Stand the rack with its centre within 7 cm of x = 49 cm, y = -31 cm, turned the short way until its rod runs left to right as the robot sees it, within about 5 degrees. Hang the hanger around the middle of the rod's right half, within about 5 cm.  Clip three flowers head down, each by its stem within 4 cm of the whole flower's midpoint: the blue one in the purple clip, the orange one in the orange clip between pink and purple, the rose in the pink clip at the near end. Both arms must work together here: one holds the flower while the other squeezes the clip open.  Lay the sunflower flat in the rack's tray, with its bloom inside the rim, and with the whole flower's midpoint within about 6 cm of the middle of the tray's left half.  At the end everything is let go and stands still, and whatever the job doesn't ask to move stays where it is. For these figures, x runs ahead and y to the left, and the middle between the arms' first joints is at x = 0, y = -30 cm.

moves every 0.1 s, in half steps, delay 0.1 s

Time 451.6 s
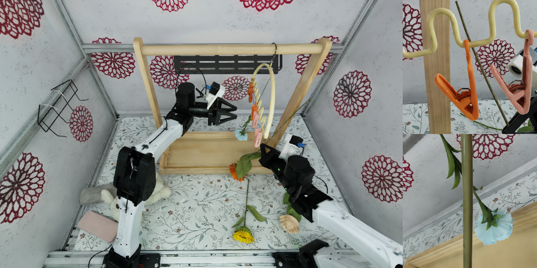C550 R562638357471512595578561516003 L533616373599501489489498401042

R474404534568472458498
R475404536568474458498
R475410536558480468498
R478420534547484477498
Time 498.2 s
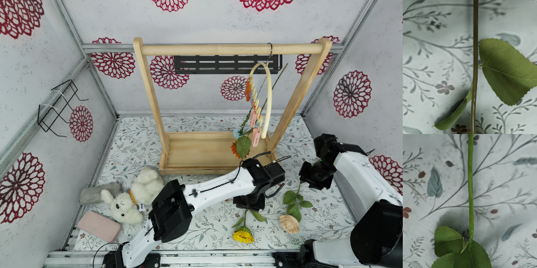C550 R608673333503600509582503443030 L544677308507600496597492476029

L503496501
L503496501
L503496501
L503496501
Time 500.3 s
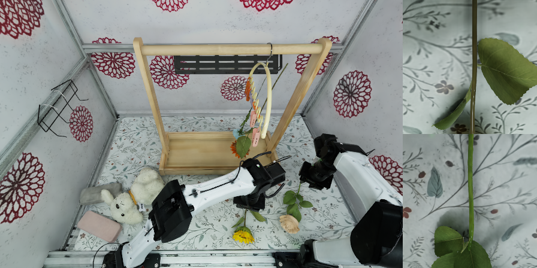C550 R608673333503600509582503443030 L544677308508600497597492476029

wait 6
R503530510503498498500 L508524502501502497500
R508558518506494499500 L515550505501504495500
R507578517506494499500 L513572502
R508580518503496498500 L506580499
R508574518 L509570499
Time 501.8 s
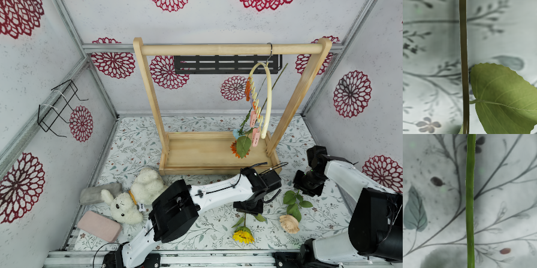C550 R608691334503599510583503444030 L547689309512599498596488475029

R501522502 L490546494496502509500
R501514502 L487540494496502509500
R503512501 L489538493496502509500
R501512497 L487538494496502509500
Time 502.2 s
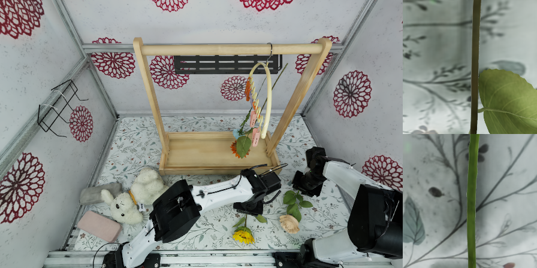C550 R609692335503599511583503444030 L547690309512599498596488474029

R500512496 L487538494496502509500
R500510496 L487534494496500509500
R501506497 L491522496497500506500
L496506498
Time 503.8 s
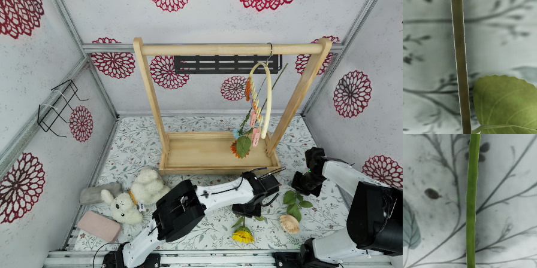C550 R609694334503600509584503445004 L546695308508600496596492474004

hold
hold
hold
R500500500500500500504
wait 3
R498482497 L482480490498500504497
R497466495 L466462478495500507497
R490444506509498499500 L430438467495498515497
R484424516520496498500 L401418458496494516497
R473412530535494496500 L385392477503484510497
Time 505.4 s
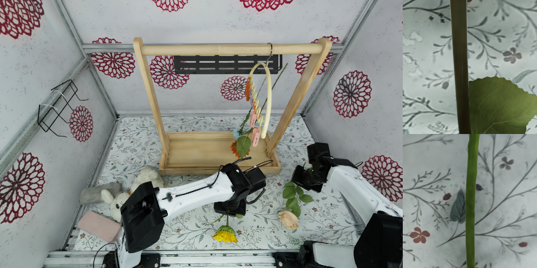C550 R602677338505595532587512451003 L522671307504600501599496486002

R449444532551488500500 L405418623540456502500
R449438535555488503500 L413436637541458506499
R448434538556488504500 L420440649542462508499
R451430536556488504500 L425450657541464511499
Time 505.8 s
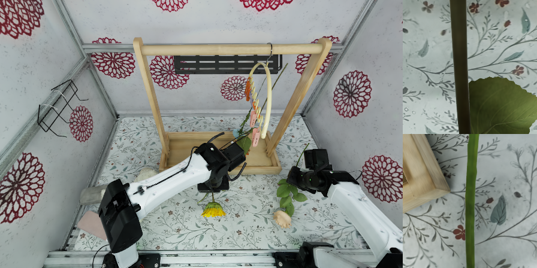C550 R594671338501586552590522461003 L509661327500598519600498507002

R450426534558488503500 L425466660538468517499
R448422530558488503500 L422490659532470523499
R449416528559488505500 L420504656527472526499
R451410527559488505500 L416510654526470524499
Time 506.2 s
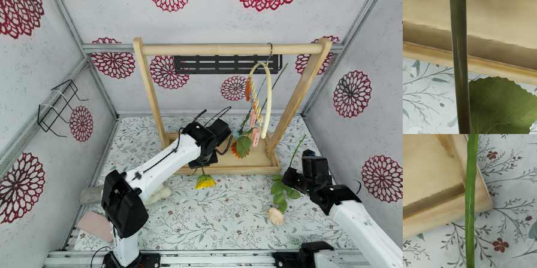C550 R586663339495571570592531475003 L497658351488594532597503525002

R452404526561488506500 L413510653525470523499
R450398522561488506500 L416522649524464516499
R449394520562488507500 L418532648520460511499
R447390517563488509500 L447544626517454493499
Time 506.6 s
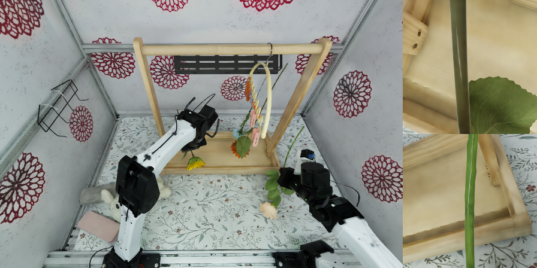C550 R578654340488553584592537490003 L484662373475590535590509542002

R448388514564490511500 L473550608515448478499
R448386510563490512500 L518544570511446463499
R448384507564490514500 L554538545507448452499
R449382500565488515500 L578534514500452444499
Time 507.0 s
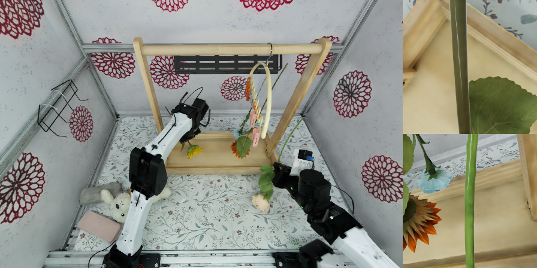C550 R570644339479531593591540507003 L482670388478591534577495563002

R449382493565488515500 L595532495494454439499
R450380483565488515500 L608532483491456438499
R453376474566488517500 L619532481489458437499
R457380467563488516500 L602548484490464443499
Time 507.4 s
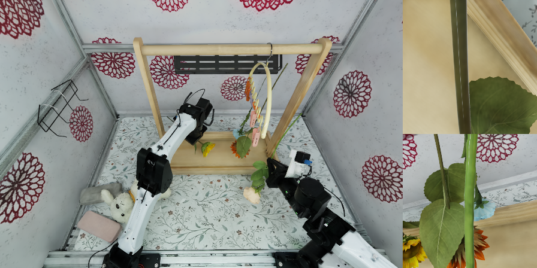C550 R561635337470508595588541524003 L495674385497596528559480578002

R464384463561490517500 L582564489492468451499
R470392464555490519500 L543574494494476466499
R473400465551492519500 L520546502503484477499
R479416475541494515500 L509506516512490481499
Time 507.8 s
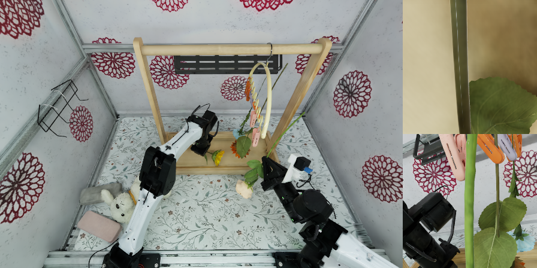C550 R555626332464488593584539538003 L502691380506598518548482586002

R478440485529494511500 L502490511511494487499
R488454491521498508500 L501488509508496490499
R496460489518498508500 L502484511508496493499
R499460487516498507500 L502478511508496493499
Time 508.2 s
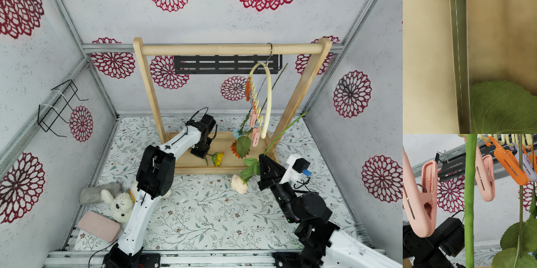C550 R551622331462479590582537543003 L503694380509598519545479587002

R502464487514498508500 L501476509508496493499
R502468487513498506500 L501476509506496494499
R500468488511498507500 L501476509506496494499
R499476491509498504500 L501478509506496494499
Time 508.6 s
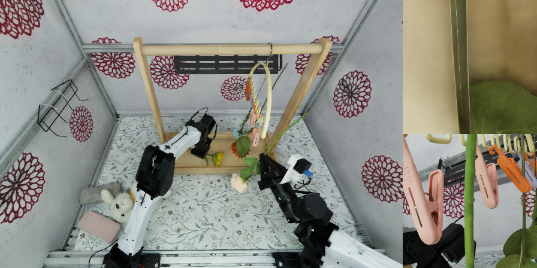C550 R551620330463475589582537544003 L503693380510598520545478587002

R500486496506498503500 L501480509505498497499
R501490497 L500486507
R499496498 L500496504
hold
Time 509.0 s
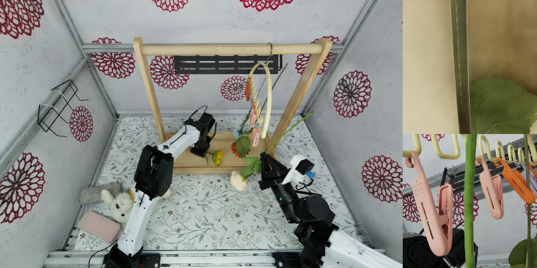C550 R552618329463472588581537546003 L503691380511597522543476587002

hold
hold
hold
hold
hold
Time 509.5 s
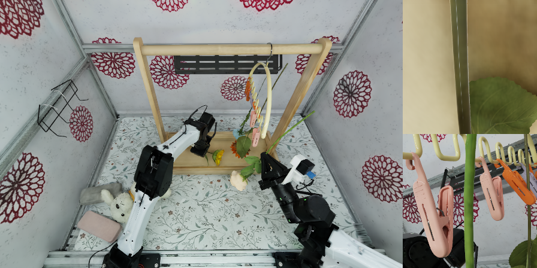C550 R552618329463472588581537546003 L503690381511597522543475587002

L499504498
L499504498
L499504498
L499506498
L499504498
L499504498
L499504498
L499504498
L499504498
L499504498500500500518
L499504498500500500518
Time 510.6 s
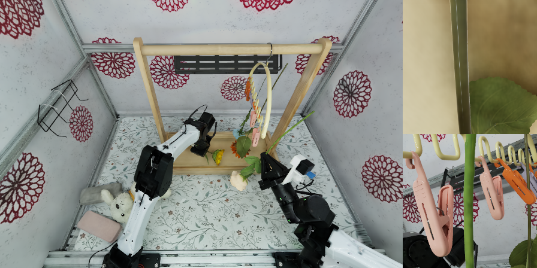C550 R552618329463472588581537546003 L503690381511597522543475587005

L499504498500500500514
L498504497
hold
hold
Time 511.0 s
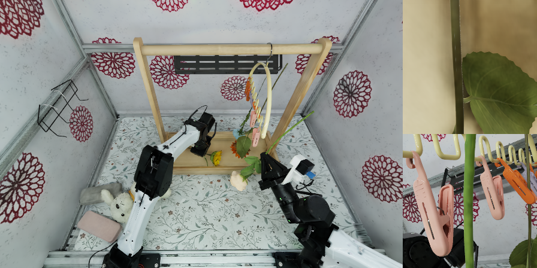C550 R552618329463472588581537546003 L503691381511597522543475587018

L496478493498500501500
L491460484
L492436482
L492412482
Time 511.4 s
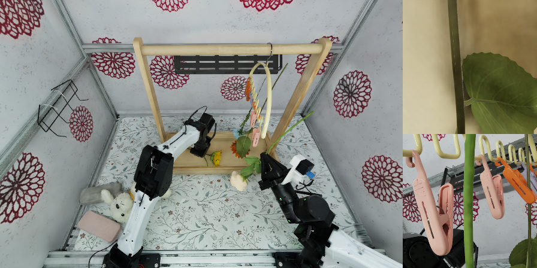C550 R552618329463472588581537546003 L502690379510597521544477587018

L502394487509512495500
L513388490516522491500
L523392489523538489500
L535394489530550487500
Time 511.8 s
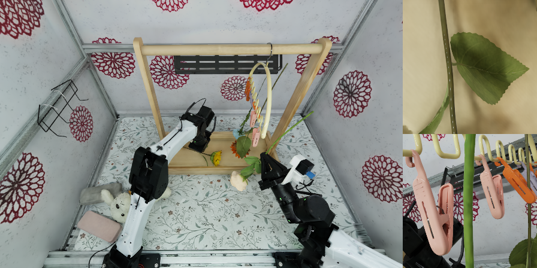C550 R552618329463472588581537546003 L502675379515595527548470582018

L539402484534558487500
L543410486537562488500
L547414486540562488500
L552414486544564488500
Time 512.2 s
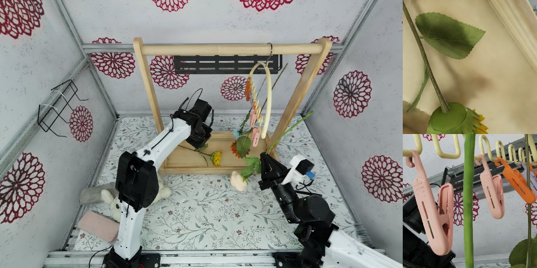C550 R552618329463472588581537546003 L505662376527590535564456563018

L551412484547562489500
L550410482549562490500
L550406482553562487500
L548408479554560489500
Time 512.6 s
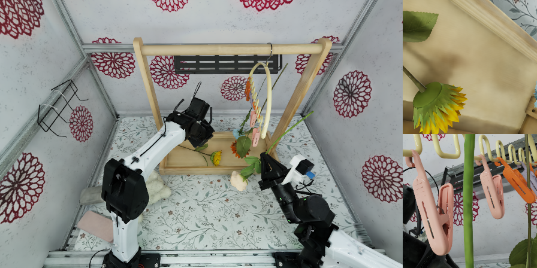C550 R552618329463472588581537546003 L509651373540581543576444534018

L547408477556560488500
L546408475558560489500
L545408474560558488500
L543408470560558488500
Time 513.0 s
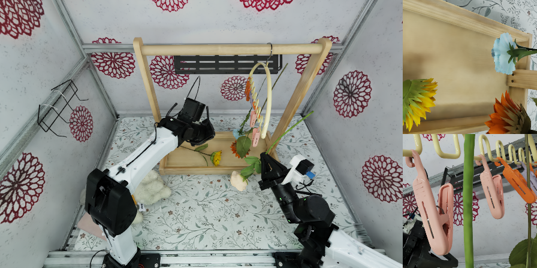C550 R552618329463472588581537546003 L512642369552571547578438506018

L544408467562558487500
L543408466564558486500
L539412463564558486500
L538412462565558485500
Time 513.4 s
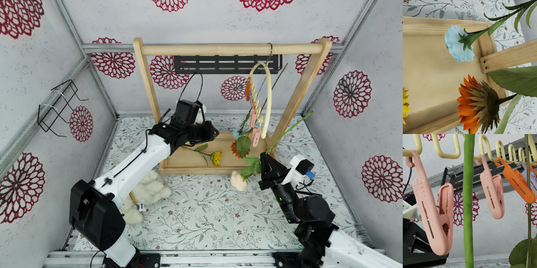C550 R552618329463472588581537546003 L516632363568556547572439468018

L534414459566558482500
L532416456565558480500
L528420456565556480500
L525420455564556479500
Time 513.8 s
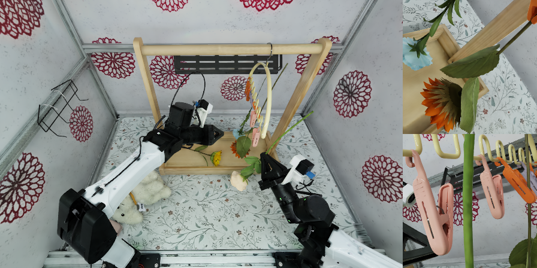C550 R552618329463472588581537546003 L520625356582541540557446438019

L523424449566558478500
L521426446566558478500
L518428440566558478500
L518428436566556478500
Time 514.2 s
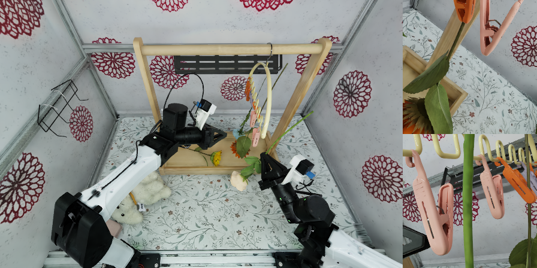C550 R552618329463472588581537546003 L522620351593526527536459416019

L516428433567554479500
L514432429567552479500
L512438433563546481500
L511446436557540483500
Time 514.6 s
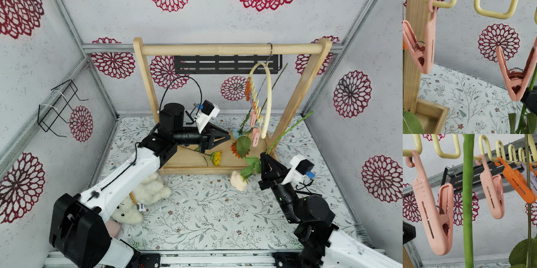C550 R552618329463472588581537546003 L524613343598514511514480403019

L510456450545530485500
L507466461532522488500
L504474472523516491500
L505478476518514494500
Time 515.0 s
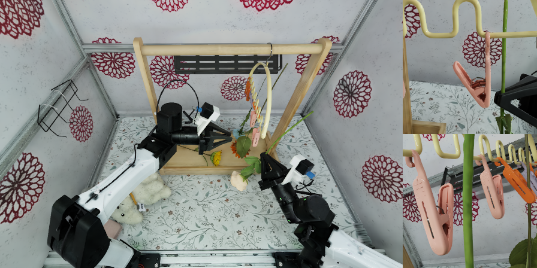C550 R552618329463472588581537546003 L524610339599510504505492400019

L505480481515512494500
L503480482513510495500
L504480484513510495500
L504484486511508496500
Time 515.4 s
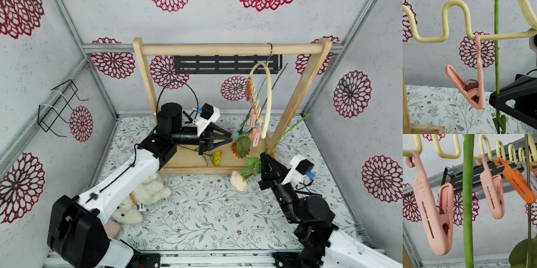C550 R552618329463472588581537546003 L524609338600508502502495400019

L503486489508504498500
L501488495
L499492498
L498492501
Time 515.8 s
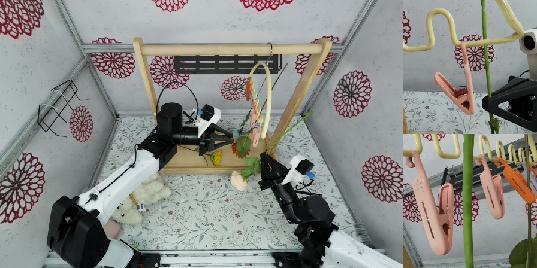C550 R552618329463472588581537546003 L525608337600507500500499400019

L499496503
L499496503
hold
hold
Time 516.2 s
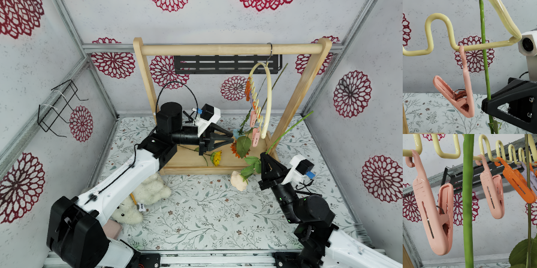C550 R552618329463472588581537546003 L525607337600507500500499400019

hold
hold
hold
L519512505486500504526
L542520508474500506526
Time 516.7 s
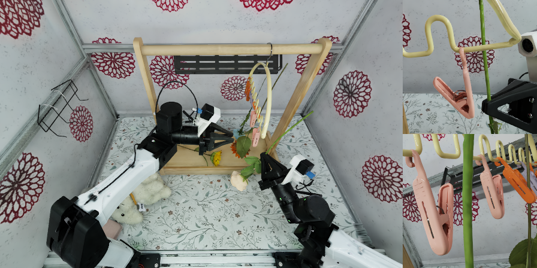C550 R552618329463472588581537546003 L525607336600507500500499400025

L558530512464500510514
L568550521454498513500
L561556525457494514500
L555550523463494512500
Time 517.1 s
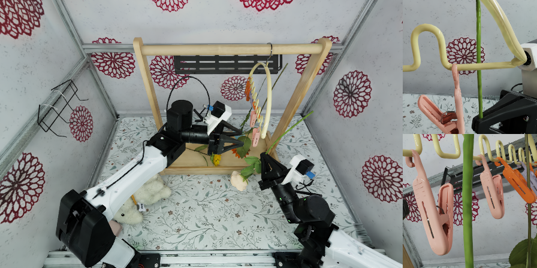C550 R552618329463472588581537546003 L533607336600509495497488401044

L551538519476494510500
L549530516485494506500
L546530515489494504500
L546532515489494504500
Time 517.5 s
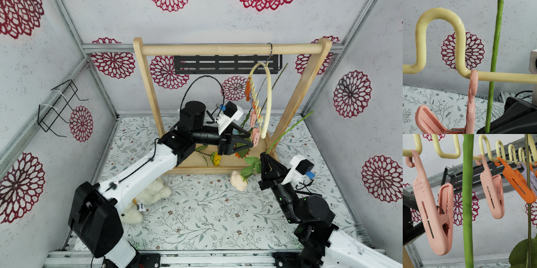C550 R552618329463472588581537546003 L541610336599512496498479402044

L535520521490494503500
L526508524494494501500
L517498525495496503500
L514498524495496503500
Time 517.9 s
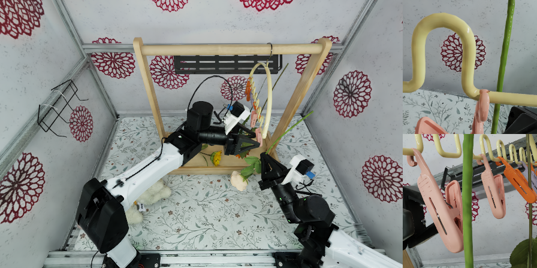C550 R552618329463472588581537546003 L544609337599511497499479402044

L512504521493496504500
L510512522490496506500
L510514522490498506500
L509510523490498506500
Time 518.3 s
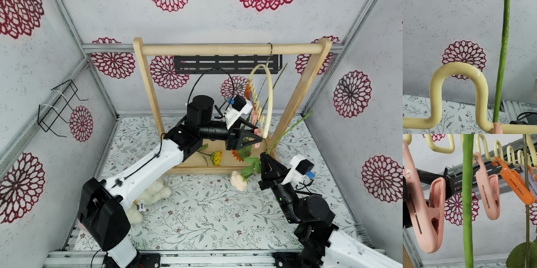C550 R552618329463472588581537546003 L545604338599510497499480402044

L508518518490498506500
L508524514490498506500
L508532514490498506500
L508532514490498506500
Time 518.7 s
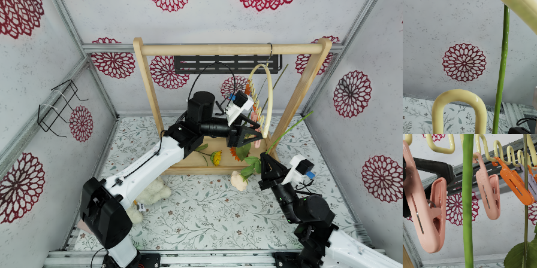C550 R552618329463472588581537546003 L545602338599511497499479402044

L508530514491498505500
L508530514491498505500
L508528514491498505500
L505520509495498503500
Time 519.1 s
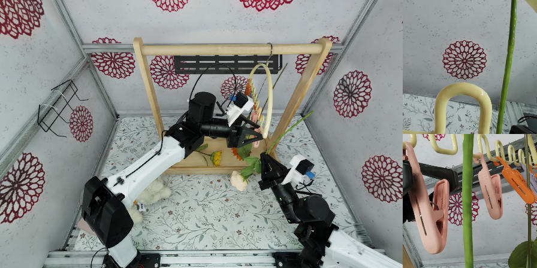C550 R552618329463472588581537546003 L546605340599512497500477403044

L503510505
hold
hold
hold
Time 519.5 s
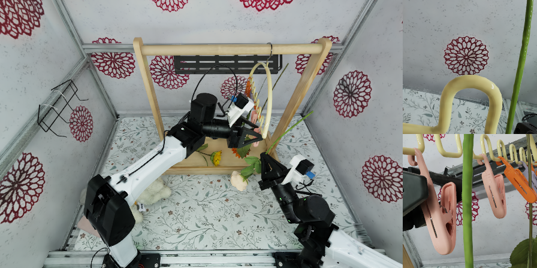C550 R552618329463472588581537546003 L546606340599513497501475403044

hold
hold
hold
hold
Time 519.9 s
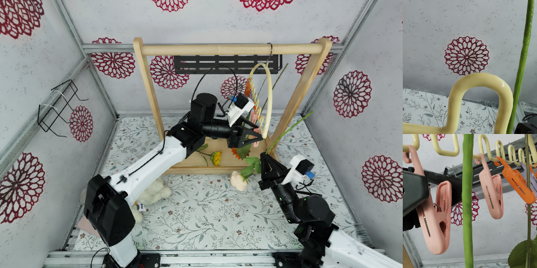C550 R552618329463472588581537546003 L546606340599513497501475403044

hold
hold
hold
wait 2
L500498496504500500494
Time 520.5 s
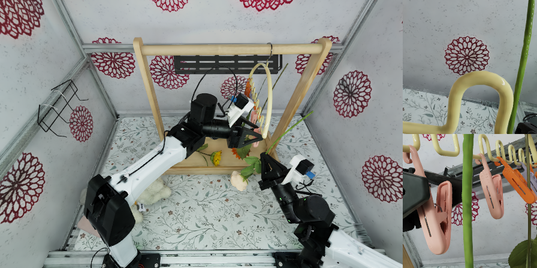C550 R552618329463472588581537546003 L546606340599513498501475403044

L499498494509500499494
L498496489516500500489
L496490486525500499489
L497486483527500498489
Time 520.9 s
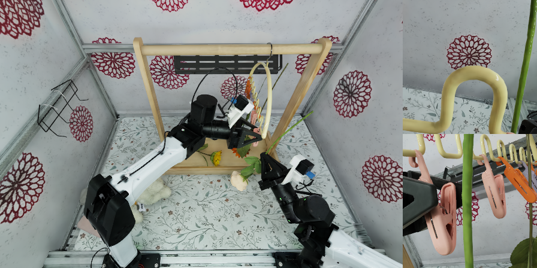C550 R552618329463472588581537546003 L547607340599513498500481402033

L494490482522500501489
R503504510 L498490485512496486489
R507508519504500502500 L502490487504494472490
R505504516 L502484487503496473494
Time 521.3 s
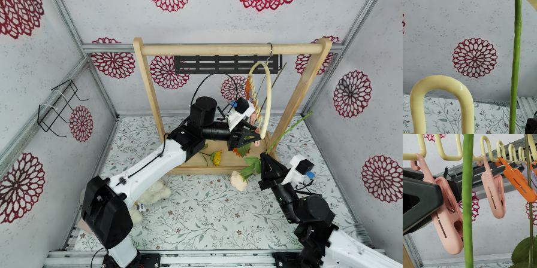C550 R552618330463471588581537546003 L546608340600508503503490401021

R503506517505498504500 L507476484497498472495
R500498512507496508500 L509476483495500473495
R505496513509496507500 L508476486496498470495
R504492507509498507500 L505478488497500476506
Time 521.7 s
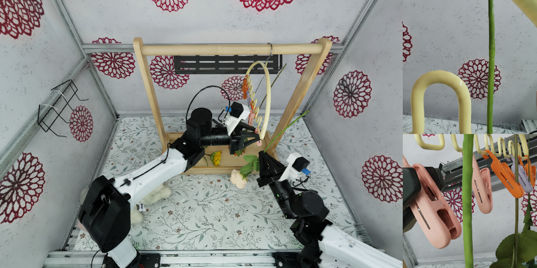C550 R552622334463473589581536545003 L547607340600494505505489401020

R503490505509496507500 L506480490496500474500
R501490506510496508500 L507482491497498472500
R504494511509498507500 L509484495498496469500
R505496509506498506500 L507486496499498475500
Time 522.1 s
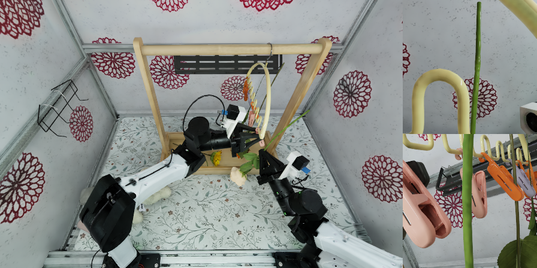C550 R552623336463470588581537546003 L547605338598482507504486401020

R504490502506498506500 L507488496500500484500
R502486496507498505500 L502490496501500490500
R501492497505498504500 L502492496501500495500
R502496499 L502492499
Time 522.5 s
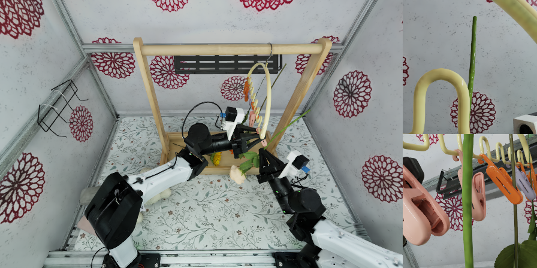C550 R553622336463468587580537548003 L548604338597476507504485401020

L503494498
L502494499
L500494500
L500496500
